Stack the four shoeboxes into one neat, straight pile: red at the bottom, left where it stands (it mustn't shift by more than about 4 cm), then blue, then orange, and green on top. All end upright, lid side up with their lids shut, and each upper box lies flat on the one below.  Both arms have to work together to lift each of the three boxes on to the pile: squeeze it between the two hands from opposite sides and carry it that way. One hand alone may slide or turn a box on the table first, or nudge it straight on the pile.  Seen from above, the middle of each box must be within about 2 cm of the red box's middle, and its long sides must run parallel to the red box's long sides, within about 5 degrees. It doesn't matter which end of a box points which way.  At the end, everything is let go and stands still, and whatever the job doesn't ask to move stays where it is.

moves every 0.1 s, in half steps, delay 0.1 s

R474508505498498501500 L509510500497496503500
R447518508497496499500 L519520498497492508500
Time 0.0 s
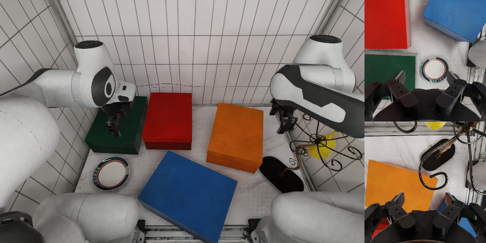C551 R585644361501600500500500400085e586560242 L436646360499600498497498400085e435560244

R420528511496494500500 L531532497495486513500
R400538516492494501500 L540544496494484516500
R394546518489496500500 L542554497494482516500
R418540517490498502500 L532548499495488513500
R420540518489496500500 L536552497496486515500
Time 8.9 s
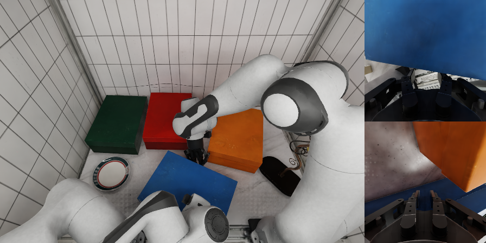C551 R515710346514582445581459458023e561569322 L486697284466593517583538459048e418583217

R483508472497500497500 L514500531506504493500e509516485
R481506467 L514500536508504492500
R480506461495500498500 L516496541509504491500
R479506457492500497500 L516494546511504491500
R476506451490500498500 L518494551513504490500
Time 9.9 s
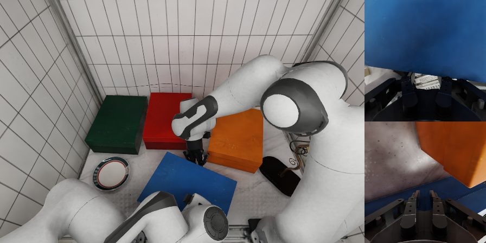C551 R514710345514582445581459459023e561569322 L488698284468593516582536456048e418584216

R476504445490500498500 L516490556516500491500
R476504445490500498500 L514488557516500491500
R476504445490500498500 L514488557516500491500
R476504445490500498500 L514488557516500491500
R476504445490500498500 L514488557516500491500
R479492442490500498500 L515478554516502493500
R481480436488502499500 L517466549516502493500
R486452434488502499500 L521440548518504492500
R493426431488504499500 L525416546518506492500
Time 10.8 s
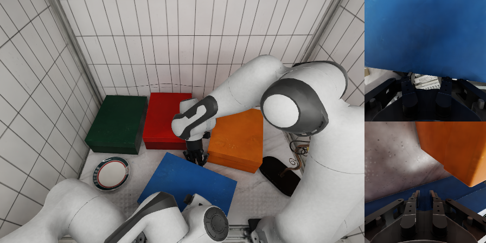C551 R514710345514582445581459459023e562569321 L488698283468593516582535456048e418585215

R504388435488508499500 L527382551520510491500
R511362441489512500500 L530360559522514490500e443582464
R519344450490516502500 L532344571524518489500e455582463
R511382451490514502500 L527378571524516489500
R511382456490514502500 L526374578522518490500
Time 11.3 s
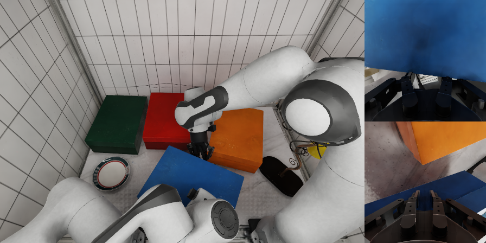C551 R519692344512581443579458456023e567561311 L491681283469594517581535454048e411590214

R512386464488518503500 L525372592521522493500
R515376476486520504500 L525356607519526494500
R503406472486518504500 L525386596518522492500
R501410493488520503500 L525394616518524492500e546514475
R496414511486522504500 L522400633518526492500e558504479
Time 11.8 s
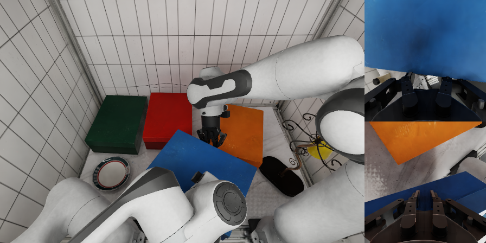C551 R527673348505582443576459449023e575555299 L493663290473594522577534446048e410593212

R483434501486518502500 L518418619519522494500
R480444509484520503500 L518428625518522492500
R478452514484520503500 L518438630518522492500
R477456523484522503500 L519440638518526492500
R470464507483518501500 L521450616516520493500
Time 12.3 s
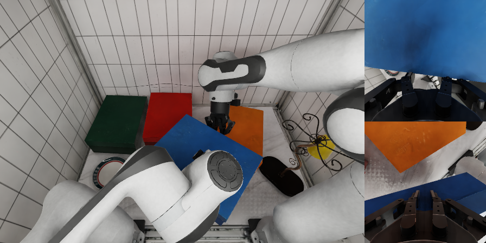C551 R533664357498583444571461441023e578554297 L493653303476594526571535438048e416592210

R466470513481518502500 L520460620514520492500
R464476518481518502500 L521468622513522494500
R465478531481522502500 L520472635513526494500
R461482515480518500500 L522476615510522493500
R458484519481518502500 L523480617509522491500
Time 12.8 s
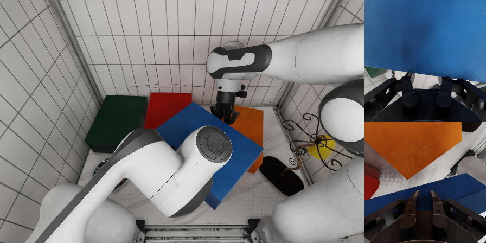C551 R538660368492583445565463434023e579555301 L492649318480593531565536433048e423589211

R455488522481518502500 L523480621509522491500e556436543
R456486530481520502500 L523480632510524493500e561432549
R453486517481518502500 L524480609510520493500
R447486519480518504500 L523482612509522491500
R446488522480518504500 L521480616509524491500
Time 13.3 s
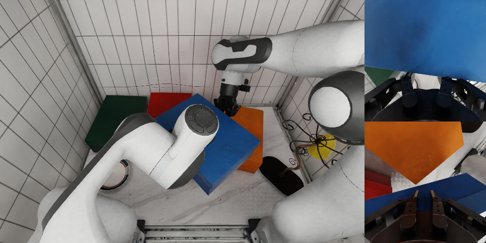C551 R540660378487583446558463428023e579558308 L491649333483593532558536427048e431582215

R444486527480522504500 L518480625511526491500
R443486514482518504500 L522480604509522491500
R437488517482518504500 L518484606509522491500
R434490518482518504500 L517486608509524491500
R431490526483520505500 L513484619509526491500
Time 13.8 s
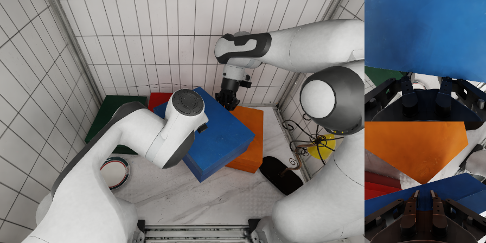C551 R540660387481583447551463423023e579560314 L487649347486593534551536422048e438575222

R431490513483518505500 L520484600509522491500
R428492515483518505500 L516488600508522492500
R424494516483518505500 L513488604508524492500
R420494522484522507500 L506488613509528491500
R422492512485516506500 L516486596508522492500
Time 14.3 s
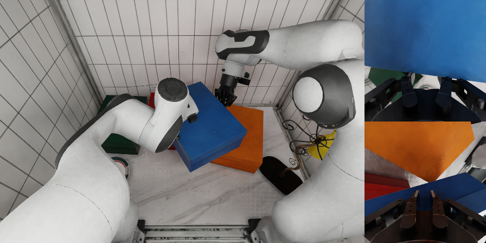C551 R538660394476583449543462418023e579563319 L481650360490593536542537417048e442568230

R419494514486518508500 L512490595508522492500
R413498517487518506500 L509492599508524492500
R407498522488522507500 L499492607508526494500
R412496515488518507500 L512490591506522493500
R409500516488518507500 L508494593507522495500
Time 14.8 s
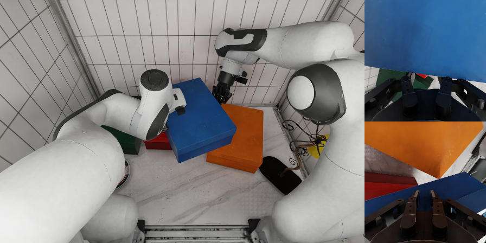C551 R534661400469582451534462414023e579566323 L473651373494592538534538414048e443562240

R404502521489518505500 L505498596505524496500
R398504526490520507500 L496502605505526496500
R403502519492516506500 L507500589505522496500
R403504523492518506500 L506504592505524496500
R400506527492520506500 L505506596504526498500
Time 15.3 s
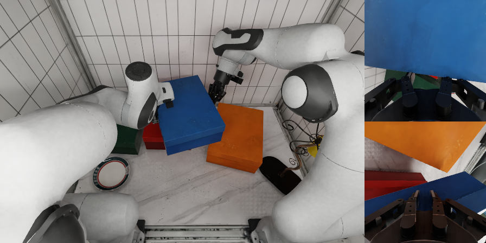C551 R528663405464581454526461411023e578568326 L465653384498592538525538411048e443557252

R395506534492522506500 L500510605504528498500
R403502528492518506500 L510506587504522498500
R400504531492518508500 L510512592504524498500
R398508536492520508500 L510516596504526498500
R391508541493524510500 L504518603502528499500
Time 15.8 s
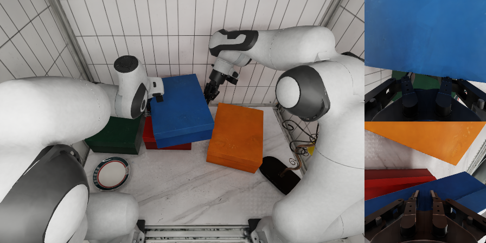C551 R522665411460581458517461409023e576571329 L458655396502592538516537409048e440554266

R401506533492518508500 L516516585502524499500
R402506537494518507500 L519520583501524497500
R405506538494518507500 L525520581501522497500
R403504538495518509500 L525520576500522496500
R407502537495518509500 L529520570500522496500
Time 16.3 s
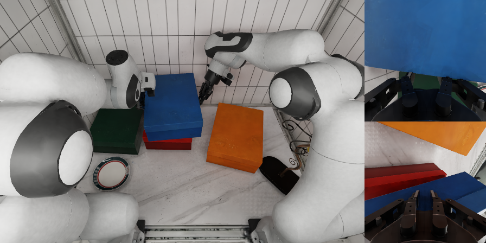C551 R516668416456581461508461408023e574574333 L450658408505593537506537407048e438552280

R411498535495516509500 L534518562500520496500
R418494527495512509500 L543514547500516496500
R422492526495510509500 L548512540500514496500
R423492523495510509500 L548510535500514496500
R420492522498510510500 L549510533500514496500
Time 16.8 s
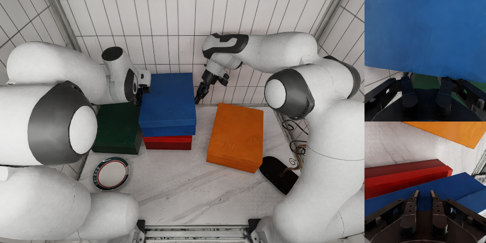C551 R513670420454581463503460408023e573576335 L447660415508593536501536407048e437553289

R418492523498512510500 L547510532500514496500
R418492523498512510500 L546510530500514496500
R418492523496510511500 L548510529500514496500
R420492522496510511500 L549510526500512496500
R423490519496508511500 L553508520500512496500
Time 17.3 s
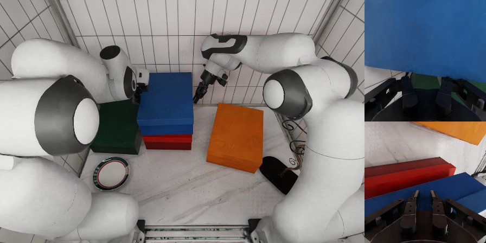C551 R511671421453581465501461408023e573577336 L445661419509593536499536407048e436554292

R425490518495508509500 L556508517498510496500
R426488515495508509500 L557506514500510496500
R428486515497508508500 L558504512500510496500
R427486513498506510500 L557504510500510496500
R429486512498506510500 L557502510500510496500
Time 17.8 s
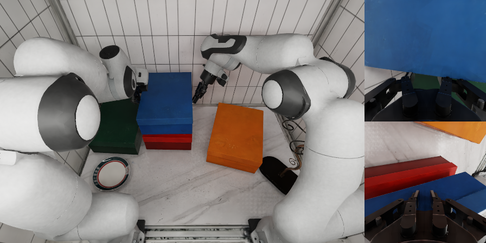C551 R511672422453581465500460408023e572578337 L445662420510593536499536407048e436554294

R429486512498506510500 L557502510499510498500
R429486512498506510500 L557502510499510498500
R430506514497506512500 L560518513500510500500
R430520516498506514500 L561530515501510502500
R430522516498508514500 L562532516501510502500
R431528517498506516500 L562536516502512504500
R432524515498506516500 L562534516502512504500
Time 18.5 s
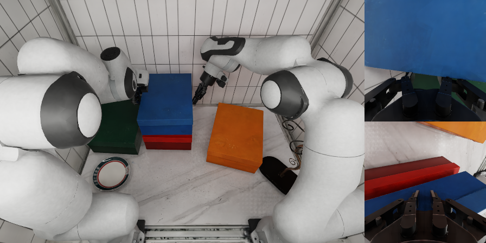C551 R511675423452581466499460408023e572579338 L445664421509593536498536407048e436554296

R432516515499504518500 L562528516502510504500
R438508512500504515500 L558522512501510502500
R442502512500504515500 L554518509501508502500
R448500510501504513500 L552514508501508502500
R449500509501504513500 L549514507501508502500
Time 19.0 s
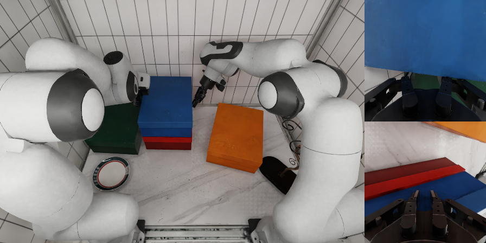C551 R511680423451580465499460408023e572581340 L445668422509593535497536407048e436555299

R454502509500502511500 L544516507501506502500
R456504509500502511500 L544516505501506502500
R456504509500502511500 L544514505501506502500
R456504509500502511500 L544512505501506502500
R456504509500504511500 L544512505501506502500
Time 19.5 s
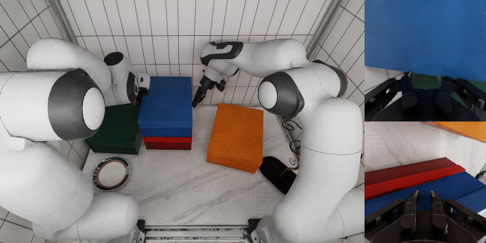C551 R511680423451580466499460408023e572581340 L445669422508593536497536407048e436555300

R456504509500504511500 L544512505501508502500
R456504509500504511500 L544512505501508502500
R456504509500504511500 L544512505501508502500
R456504509500504511500 L544512505501508502500
R456504509500504511500 L544512505501508502500
R481504506501502506500 L521508504501504502500
R505502502500502504500 L498504501500502500500
R516502502501500502500 L489502500
R526500499 L480500500
R550502493498504495500 L462478497498504501500
R572504485498506490500 L443458495497506503500
R592506475495506485500 L450440491493508503500
R605508465496506482500 L464424488493508503500
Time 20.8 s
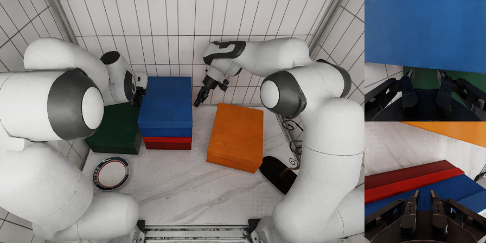C551 R515680423452581466497460408023e573580338 L441668422509594534497534406048e435555299

R610508458496506480500 L482418484491510504500
R587508464497506484500 L492436486493510503500
R585508460497506484500 L519450483493510503500
R586510457496506482500 L543462483491510504500
R592512455498508481500 L564468481489512505500
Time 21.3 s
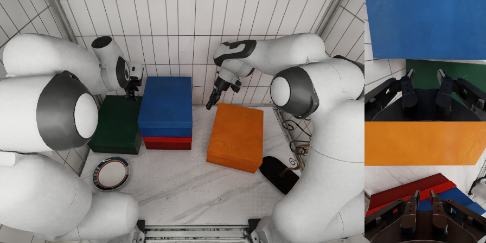C551 R531680418456583466491459409023e577574333 L440657420511595529494529405048e435554293

R588512457499508483505 L580474484487510506508
R581512460499508483505 L588480485489506505508
R574510461500508485505 L587484488489504505507
R555510471499506487500 L560488493493504505500
R554510474499506487500 L558494494492504506500
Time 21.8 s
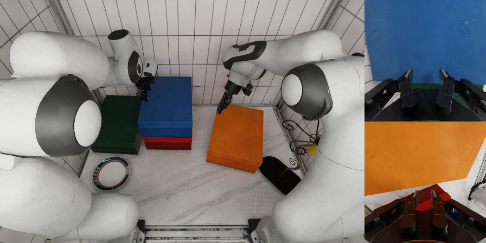C551 R544680411460585466485458411028e580569328 L457654416513597521490522403056e437554293

R559510474499506487500 L560498497491502504500
R565512474501506487500 L573500496489502505500
R556512478501506488500 L558500503493502503500
R561508475500506489500 L565502504491504504508
R567506473500506489500 L568504505491504504508
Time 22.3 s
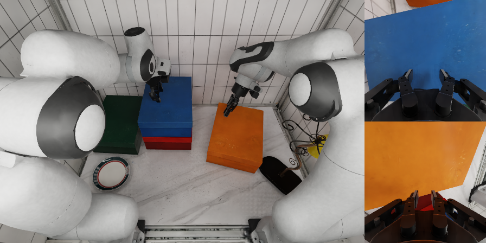C551 R552680407461586467480457412029e582566324 L471654413514598516488517402056e439554294

R577506470500506489500 L578506503489504505507
R566506475500504491500 L562504507492502506500
R571506473501504493506 L564504507492504506505
R577504470501502493506 L568504505491504504505
R588504466499504494500 L576504504489504505500
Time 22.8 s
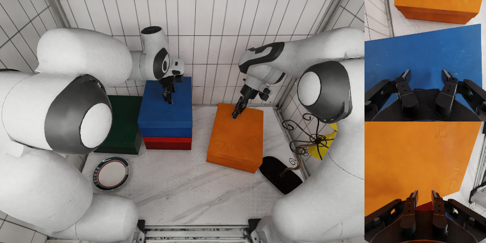C551 R562679402461586468476457413032e584563320 L486654411516598509486512402066e441555298

R575504471499502494500 L560504506491502504500
R580500469499502494500 L562506507491504504505
R586498466498502496500 L564506507491504504505
R595494462498504496500 L571508503489504505500
R580496469 L558506507492502506500
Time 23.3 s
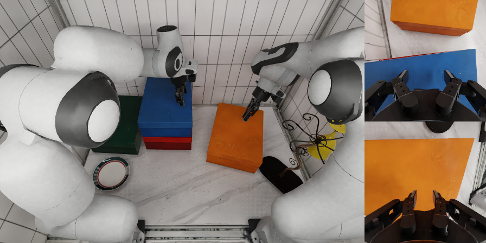C551 R575678398460586469473457414034e587561316 L500655409517599502484505401074e444557303

R584498467497502497500 L560512506492504506500
R585500465496502500500 L562520506492504506500
R595502462496502500500 L567524503491506504500
R579504467 L552522508493504505500
R574512469496500500506 L552536508493506505508
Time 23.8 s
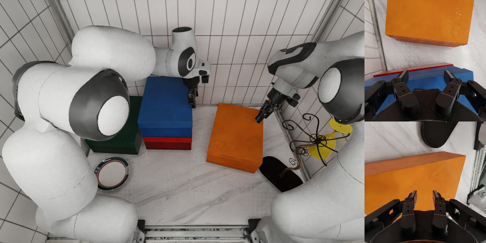C551 R589677393456585471471456415034e591560313 L513658406518598496482499402074e447559309

R565520469495498502506 L549548507495506504508
R567526468493498505505 L554562504493508503507
R554526474495498502500 L543552507495506504500
R548536479493498503500 L540562511499506503500
R537544484493498503500 L535566515501506502500
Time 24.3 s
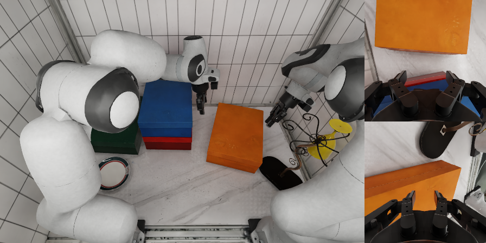C551 R599678388453583471471454416040e594560312 L523666403519598488478493403081e450563316

R531550486493498505500 L531570517503508501500
R528550490493498505500 L529566516503508503500
R522540495495498504500 L519546518503508503500
R515536500495500504500 L514538518505506502500
R511530504 L511530519507506501500
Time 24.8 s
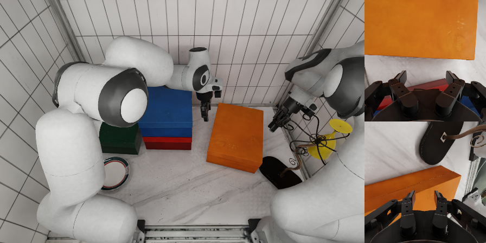C551 R603683385451581469474452416040e596561315 L529678402519597485476490403081e453568322

R509528505497500503500 L507530521507506501500
R511528506 L505528517508508503500
R511528506497500503500 L505528515506508504500
R512528508 L505526515506508504500
R512528508 L505526517507508501500
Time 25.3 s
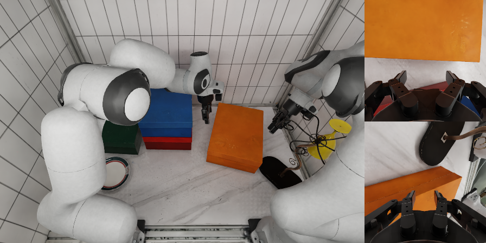C551 R603685384450580468475451417040e596562317 L530682402520597485476490404081e454570325

R512528508497500503500 L505524517507508501500
R512526508 L504522518507508501500
R511524510 L503518516505508502500
R511522510 L501512517508506503500
R512518512 L502508519508506503500
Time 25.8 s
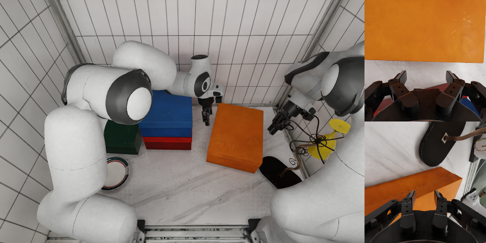C551 R603687383449579467476450417040e597563318 L531685402520597485474490404081e454571326

R510518513 L500506520508506503500
R510518513 L499504518506506504500
R510516513 L499504518506506504500
R507514512 L500504515505504502500
R502508510 L501504513
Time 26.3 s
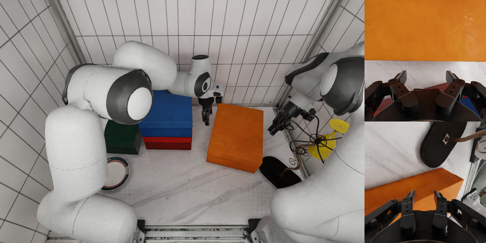C551 R605688384448579467476450417040e598564319 L531685403519597486473492404081e454571327

R498502505 L501504506
R496496502 L499504503
R497492499
R498492496
R499494494
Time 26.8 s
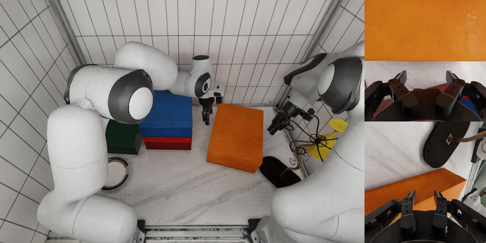C551 R605690386448579467476449417040e598565321 L531686404519597487472493404081e455572327

R499494494
R499494494
R499494494
R500494496
R500496496
R500498496
R499500494
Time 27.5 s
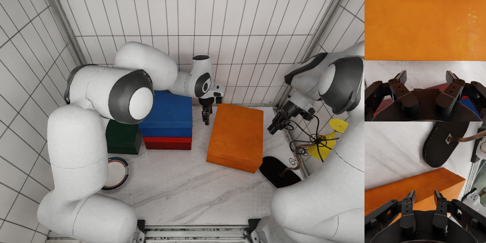C551 R605689386448579467476450417040e598565321 L531686404519597487472493404081e455572327

R499502494
R499502494
R499502494
hold
hold
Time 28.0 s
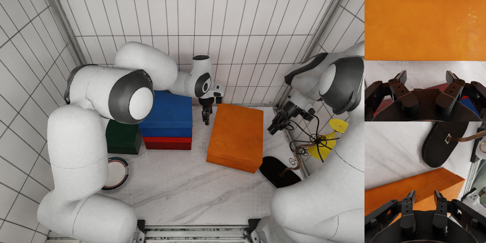C551 R605689385448579467476449417040e598565321 L531686404519597487472493404081e455572327

hold
hold
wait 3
R496532502 L501518497
R490562502498502501500 L505538496
R489564500 L505542496
